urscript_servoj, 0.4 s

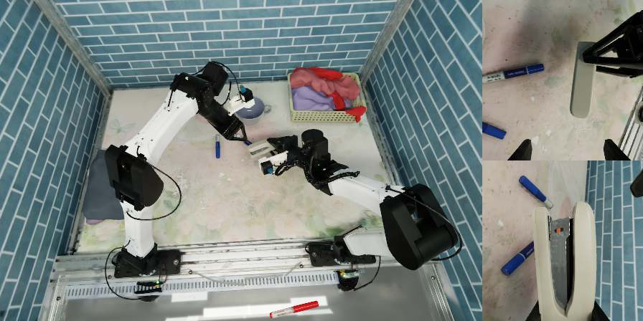R joints 22 79 32 20 -19 -87, 338 -105 143, 65 62 -43, 46 13 88, 35. L joints -31 119 119 -74 30 20, 348 1 209, -5 -54 -84, -80 -48 36, 60. Camera -86 6 868, 46 -1 -89, -5 -100 -1
servoj([0.3895, 1.3873, 0.5529, 0.3574, -0.3297, -1.5154]) # right
rq_move(162) # right
servoj([-0.5352, 2.0796, 2.0783, -1.2952, 0.5194, 0.3416]) # left
rq_move(95) # left

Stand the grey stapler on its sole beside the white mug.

servoj([0.3995, 1.4236, 0.5818, 0.4418, -0.3935, -1.6075]) # right
rq_move(255) # right
servoj([-0.5341, 2.0437, 2.0621, -1.3059, 0.5596, 0.4020]) # left
rq_move(93) # left
